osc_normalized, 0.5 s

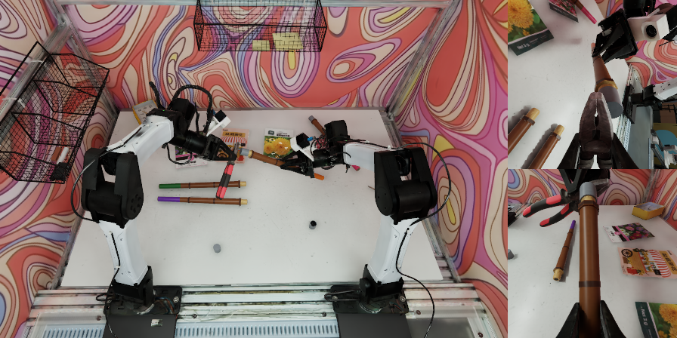R 376 -87 126, 2 96 -29, 100 -1 1, 19. L 365 75 178, -8 -88 -48, -54 -36 76, 25. Camera -144 14 854, 57 -1 -82, -1 -100 1

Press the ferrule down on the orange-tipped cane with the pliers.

[0.000, 0.000, 0.000, 0.000, 0.000, 0.000, 1.00, -0.002, -0.001, -0.002, 0.000, 0.002, -0.002, 1.00]
